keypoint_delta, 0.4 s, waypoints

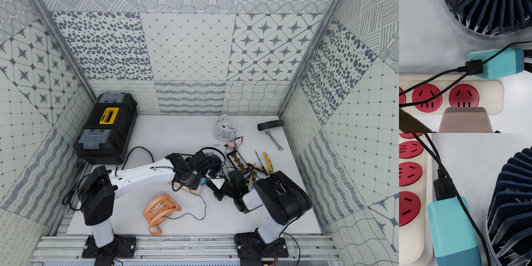R 49 857 363, -73 50 46, 54 2 84, 6. L -35 781 343, 9 96 25, 91 2 -41, 40. Camera 884, 0 78 62, 100 0 0

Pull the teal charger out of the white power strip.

R545471471498490509493492499 L500500500464499516536500484
